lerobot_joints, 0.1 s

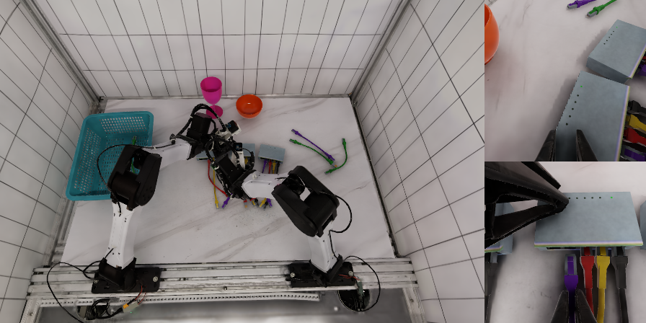R joints 45 115 63 -3 32 37, 379 -48 22, 70 -4 -71, -4 -100 2, 5. L joints -27 134 90 0 32 29, 475 -33 37, 30 -75 -59, -93 -36 -1, 16. Camera -81 -39 915, 48 -2 -88, -3 -100 1
{"right_j1.pos": 45.3, "right_j2.pos": 115.4, "right_j3.pos": 62.6, "right_j4.pos": -3.2, "right_j5.pos": 31.7, "right_j6.pos": 37.0, "right_grip.pos": 6, "left_j1.pos": -26.7, "left_j2.pos": 133.6, "left_j3.pos": 89.6, "left_j4.pos": 0.2, "left_j5.pos": 32.4, "left_j6.pos": 28.8, "left_grip.pos": 17}

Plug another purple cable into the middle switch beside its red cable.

{"right_j1.pos": 44.7, "right_j2.pos": 116.0, "right_j3.pos": 63.5, "right_j4.pos": -3.1, "right_j5.pos": 31.4, "right_j6.pos": 36.3, "right_grip.pos": 0, "left_j1.pos": -26.9, "left_j2.pos": 134.1, "left_j3.pos": 89.7, "left_j4.pos": -2.0, "left_j5.pos": 31.0, "left_j6.pos": 28.6, "left_grip.pos": 18}
